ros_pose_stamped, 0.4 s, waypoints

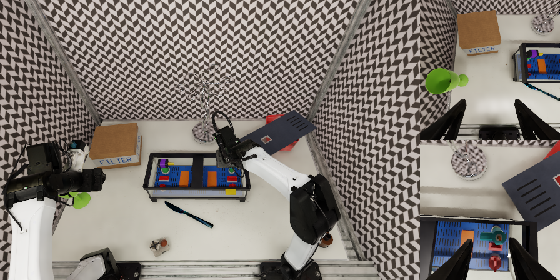R 381 -111 151, 52 2 -85, 5 -100 0, 60. L 236 348 266, 58 0 -82, 0 -100 0, 77. Camera -119 -37 889, 63 0 -78, 0 -100 -1
right_pose: {position: {x: 0.3814, y: -0.1111, z: 0.1507}, orientation: {x: -0.962, y: -0.022, z: -0.271, w: 0.006}}
right_gripper: {position: 0.0598}
left_pose: {position: {x: 0.2360, y: 0.3481, z: 0.2655}, orientation: {x: 0.953, y: 0.000, z: 0.303, w: 0.001}}
left_gripper: {position: 0.0765}

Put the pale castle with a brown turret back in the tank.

right_pose: {position: {x: 0.2909, y: -0.0395, z: 0.1733}, orientation: {x: -0.924, y: -0.323, z: -0.203, w: 0.025}}
right_gripper: {position: 0.0541}
left_pose: {position: {x: 0.2360, y: 0.3480, z: 0.2657}, orientation: {x: 0.952, y: -0.001, z: 0.305, w: -0.001}}
left_gripper: {position: 0.0756}
